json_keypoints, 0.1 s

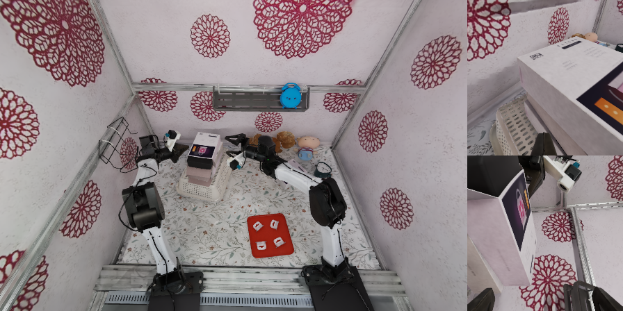R 487 79 293, 46 88 -6, 10 1 100, 84. L 542 290 233, 56 -78 -27, -81 -59 2, 0. Camera -119 87 937, 65 -3 -76, -5 -100 0
{"right": {"points": [431.4, -27.2, 299.8, 482.2, 78.1, 241.3, 492.1, 79.5, 344.6]}, "left": {"points": [474.7, 383.2, 265.7, 534.2, 283.6, 233.3, 550.4, 295.4, 233.0]}}

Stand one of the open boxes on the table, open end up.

{"right": {"points": [434.6, -12.0, 303.1, 485.1, 95.0, 247.8, 488.8, 96.9, 350.5]}}
